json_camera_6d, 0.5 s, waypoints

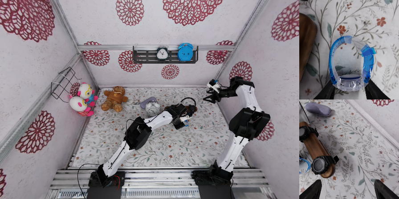R 422 -29 812, -61 11 78, 57 -63 53, 80. L 232 191 850, 46 44 77, 32 73 -60, 44. Camera 799, 0 -64 -77
{"right": {"position": [0.422, -0.029, 0.812], "rotation": [-0.554, -0.766, -0.326, 0.565, -0.634, 0.528], "gripper": 0.080}, "left": {"position": [0.232, 0.191, 0.850], "rotation": [0.827, -0.528, -0.193, 0.323, 0.728, -0.604], "gripper": 0.044}}

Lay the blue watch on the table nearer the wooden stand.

{"right": {"position": [0.422, -0.029, 0.813], "rotation": [-0.554, -0.767, -0.324, 0.564, -0.632, 0.531], "gripper": 0.080}, "left": {"position": [0.231, 0.192, 0.851], "rotation": [0.828, -0.527, -0.190, 0.323, 0.727, -0.606], "gripper": 0.062}}
